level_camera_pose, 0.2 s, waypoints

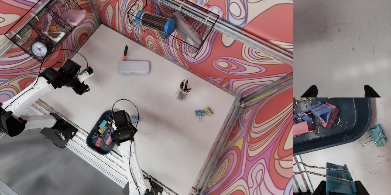R -109 891 86, -10 99 11, 69 -1 73, 33. L -360 901 356, 21 96 18, 68 -1 -73, 56. Camera 1037, 0 95 30, 100 0 0
R473723271490599511569499573033 L410725339521596518568499427056

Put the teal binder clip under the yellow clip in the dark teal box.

R463722274484598509572506570000 L410725339521596518568499427057
